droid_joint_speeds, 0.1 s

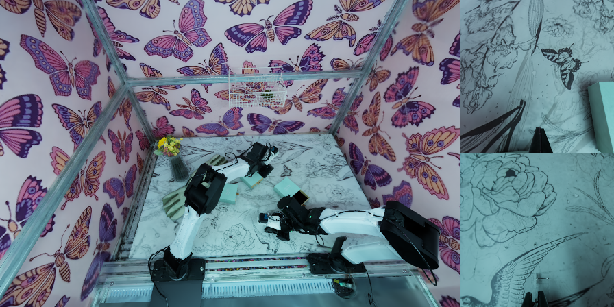R joints 51 74 21 -2 -18 -25, 132 -59 35, 9 61 -79, 99 -15 0, 8. L joints -41 129 96 -14 9 11, 428 -103 81, 40 -56 -72, -82 -57 -1, 0. Camera -148 90 872, 65 0 -76, -3 -100 -2

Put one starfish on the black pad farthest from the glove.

[0.02, 0.00, 0.02, -0.02, 0.00, 0.01, 0.97, 0.00, 0.00, 0.00, 0.00, 0.00, 0.00, 1.00]
